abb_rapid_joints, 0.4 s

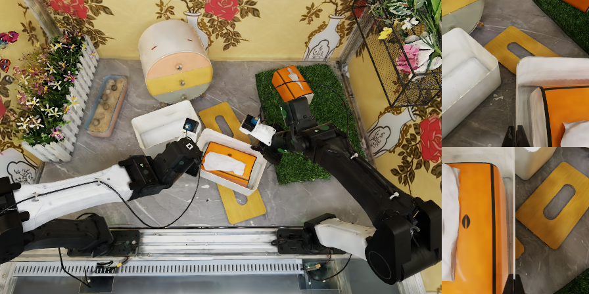R joints 20 70 50 -40 -26 -40, 252 -138 157, 27 56 -78, 92 -40 4, 2. L joints -60 75 44 -14 -26 -24, 246 43 157, 71 -31 -63, -40 -92 0, 2. Camera -103 -20 846, 46 -2 -89, -1 -100 2
T_ROB_R: MoveAbsJ [20.1,70.2,49.7,-40.0,-25.7,-39.6], vmax, fine, tool0;
T_ROB_R: g_MoveTo 1.9;
T_ROB_L: MoveAbsJ [-59.6,74.7,44.1,-14.4,-26.5,-24.4], vmax, fine, tool0;
T_ROB_L: g_MoveTo 1.8;

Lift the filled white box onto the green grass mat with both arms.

T_ROB_R: MoveAbsJ [5.5,67.5,48.3,-45.8,-30.4,-45.4], vmax, fine, tool0;
T_ROB_R: g_MoveTo 0.0;
T_ROB_L: MoveAbsJ [-57.5,87.8,54.7,-8.9,-18.7,-16.5], vmax, fine, tool0;
T_ROB_L: g_MoveTo 0.0;
